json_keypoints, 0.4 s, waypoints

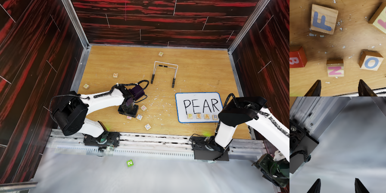R -130 -440 175, 0 -1 -100, -75 -67 1, 49. L 142 157 53, 0 -1 -100, -23 -97 1, 50. Camera -173 49 889, 46 3 -89, 5 -100 0
{"right": {"points": [-129.3, -438.9, 294.9, -103.9, -416.8, 174.7, -155.6, -463.0, 175.2]}, "left": {"points": [141.4, 158.3, 172.7, 133.6, 123.1, 53.0, 149.8, 191.2, 52.5]}}

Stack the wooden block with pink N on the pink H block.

{"right": {"points": [-129.6, -439.1, 294.7, -103.6, -416.5, 174.4, -156.1, -463.4, 174.9]}, "left": {"points": [139.4, 161.5, 166.6, 131.8, 127.1, 46.6, 146.8, 195.9, 46.6]}}
